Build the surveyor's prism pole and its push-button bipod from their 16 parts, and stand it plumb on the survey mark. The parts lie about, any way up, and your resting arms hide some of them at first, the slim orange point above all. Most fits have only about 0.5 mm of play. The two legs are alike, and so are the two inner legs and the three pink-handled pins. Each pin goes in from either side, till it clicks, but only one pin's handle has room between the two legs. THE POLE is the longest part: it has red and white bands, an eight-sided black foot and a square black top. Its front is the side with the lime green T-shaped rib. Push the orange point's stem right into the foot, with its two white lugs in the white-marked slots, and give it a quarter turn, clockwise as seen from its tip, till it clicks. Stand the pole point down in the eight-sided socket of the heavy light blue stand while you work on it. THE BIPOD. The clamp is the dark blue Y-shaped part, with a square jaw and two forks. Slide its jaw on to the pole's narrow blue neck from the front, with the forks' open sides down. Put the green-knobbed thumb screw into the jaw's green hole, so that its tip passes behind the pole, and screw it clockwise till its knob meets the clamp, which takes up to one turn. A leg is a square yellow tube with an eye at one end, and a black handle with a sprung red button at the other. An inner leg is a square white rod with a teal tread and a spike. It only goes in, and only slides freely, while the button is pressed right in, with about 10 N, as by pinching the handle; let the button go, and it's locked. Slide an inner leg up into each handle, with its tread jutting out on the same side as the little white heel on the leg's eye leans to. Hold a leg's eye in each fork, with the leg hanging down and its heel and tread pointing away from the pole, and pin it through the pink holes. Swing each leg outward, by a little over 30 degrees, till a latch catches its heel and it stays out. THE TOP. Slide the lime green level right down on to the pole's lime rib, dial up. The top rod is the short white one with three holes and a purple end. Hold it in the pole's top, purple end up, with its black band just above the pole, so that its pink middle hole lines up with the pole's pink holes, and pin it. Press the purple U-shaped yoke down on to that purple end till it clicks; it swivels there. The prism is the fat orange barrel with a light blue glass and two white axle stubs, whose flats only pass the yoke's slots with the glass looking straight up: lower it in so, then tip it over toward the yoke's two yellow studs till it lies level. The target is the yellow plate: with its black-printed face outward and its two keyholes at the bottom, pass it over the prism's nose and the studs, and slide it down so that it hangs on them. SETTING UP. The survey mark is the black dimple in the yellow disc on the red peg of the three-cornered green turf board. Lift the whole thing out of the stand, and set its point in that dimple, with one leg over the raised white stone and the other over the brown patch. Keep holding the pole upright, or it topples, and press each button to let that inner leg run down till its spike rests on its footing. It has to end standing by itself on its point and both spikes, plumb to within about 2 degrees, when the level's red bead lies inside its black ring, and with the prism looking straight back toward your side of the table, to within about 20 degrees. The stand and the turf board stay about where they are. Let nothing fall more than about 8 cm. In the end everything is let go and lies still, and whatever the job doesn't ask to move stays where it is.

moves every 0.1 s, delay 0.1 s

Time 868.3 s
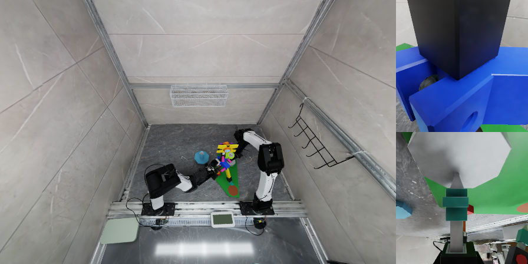C550 R555705351451579463560500420027 L538692339579513560561499421020

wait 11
R501501500
R502502501
R501502501500500500524
R500501501500499500524
R501501501500499500520
R501502502
R500501504
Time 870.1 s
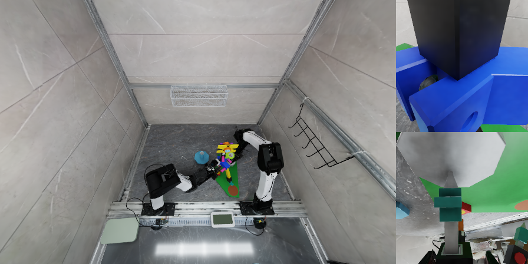C550 R555705350451578461560498420049 L538692339579513560561499420020

R500501504
R501499505
R502498505
R505494506
R507490506
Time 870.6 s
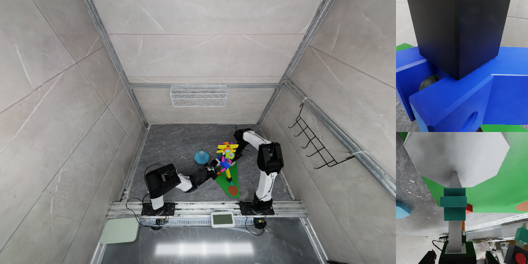C550 R555705351451579463561501421049 L538692339579513560561499420020

R512485507
R515481507
R519479499503497498500
R521478491506495498500
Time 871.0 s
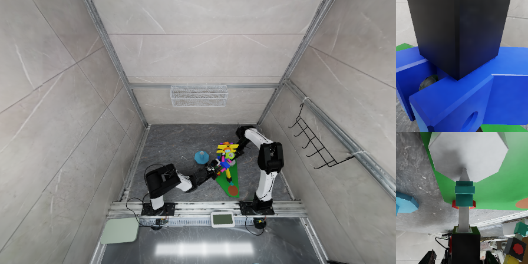C550 R558699355449579465560503420049 L538692339579513560561499420020

R522479477511490498500
R523477469517487498500
R524477463521484497500
R525480465523483497500
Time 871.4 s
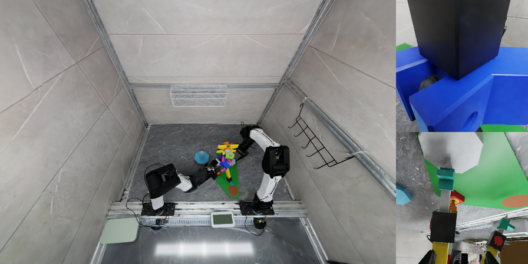C550 R563694348452581468566510426049 L538692339579513560561499420020

R525485468524482496500
R526489470524482496500
R525489470524482494500
R525489470524481494500
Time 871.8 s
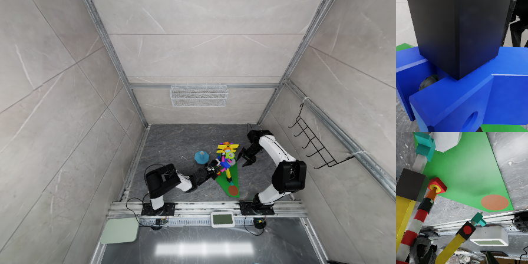C550 R569688336456587478577523440049 L538692339579513560561499420020

R524490471524481492500
R523491472523481491500
R516497476520480489500
R510501481518480488500
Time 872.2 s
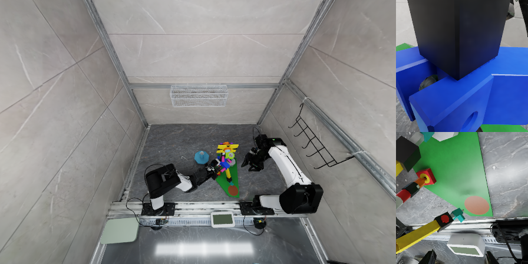C550 R575682326464593494588532464049 L538692339579513560561499420020

R503507489517480487500
R498510495518480486500
R495511501520482487500
R494511505522483488500
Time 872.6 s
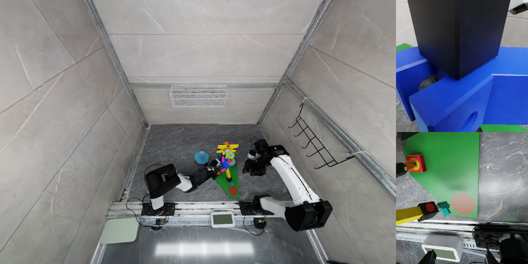C550 R573684319474597499596526488049 L538692339579513560561499420020

R494510508524485489500
R493509510525486490500
R492507511526487492500
R491506513527488494500
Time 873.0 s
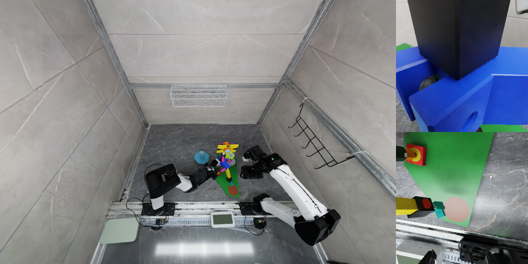C550 R570687316481598509598518510049 L538692339579513560561499420020

R489505514528490497500
R487504514528490499500
R485503515529491501500
R483502516529491503500
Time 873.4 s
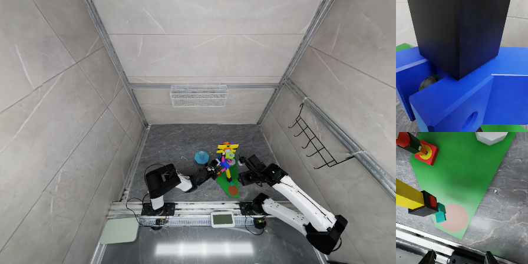C550 R567691313480594527594510534049 L538692339579513560561499420020

R482500516530492506500
R480499516530493508500
R479496516529494511500
R479493516527495513500
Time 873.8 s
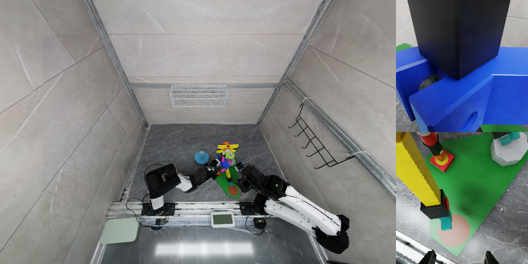C550 R563695311472587542586503551049 L538692339579513560561499420020

R482490518523499513500
R482489517521500513500
R483488516519500514500
R483488514517500514500
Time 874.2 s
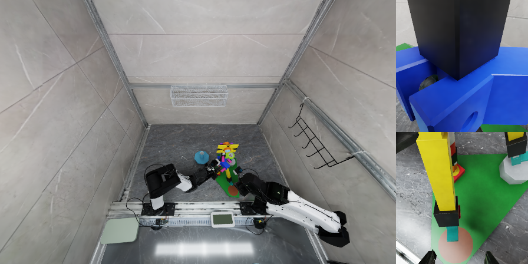C550 R560697311465579550582500558049 L538692339579513560561499420020

R484487513516500515500
R483486512515500514500
R483486511515500514500
R486485512513501512500
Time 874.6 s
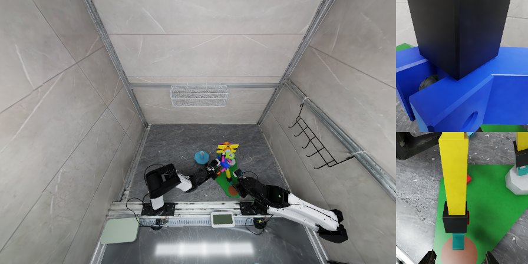C550 R557699311457572554578500562049 L538692339579513560561499420020

R488484513511503512500
R490483514509504511500
R491483513508504510500
R491484512508504509500
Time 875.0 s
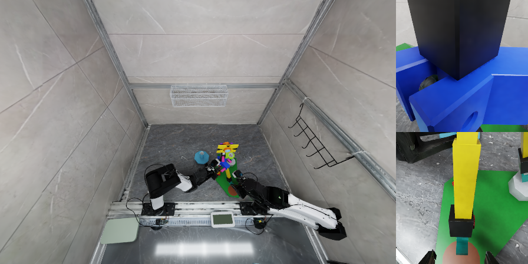C550 R556699311455570555577500564049 L538692339579513560561499420020

R492485512508504509500
R492486511507504509500
R493488508505503508500
R493489505503502506500
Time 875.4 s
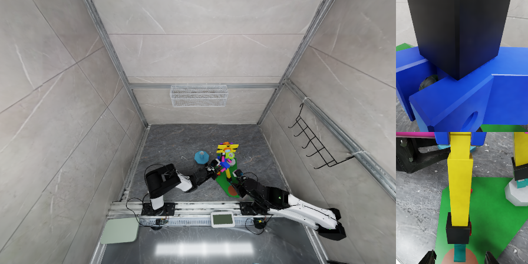C550 R556697313454565560579500561049 L538692339579513560561499420020

R495493503502501504500
R497496502
R498498500
hold
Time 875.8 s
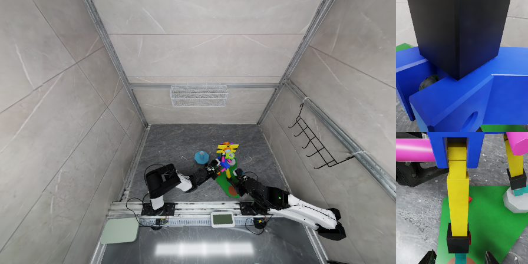C550 R554695315452562562580501560049 L538692339579513560561499420020

hold
hold
R499503501
R498505502
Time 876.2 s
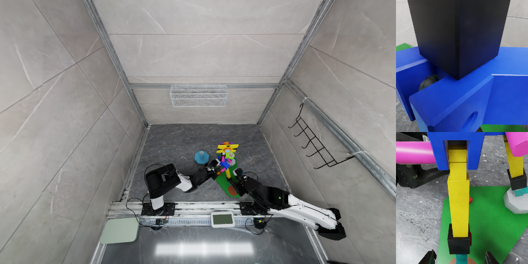C550 R554695315452562562580502560049 L538692339579513560561499420020

R496510505
R495515506
R494517507
R492515506501497500500
